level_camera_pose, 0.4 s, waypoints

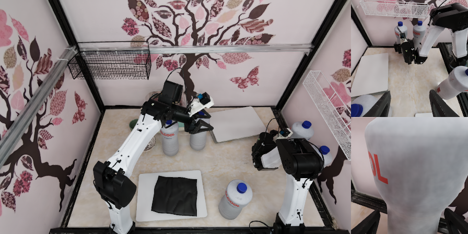R 541 791 521, 95 2 30, 30 -4 -95, 94. L 113 554 456, 91 42 2, 4 -2 -100, 54. Camera 918, -2 75 66, 100 2 0
R635698380595502530530496405094 L528639364591542502504498400054

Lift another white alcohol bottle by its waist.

R616694364585513551552498415095
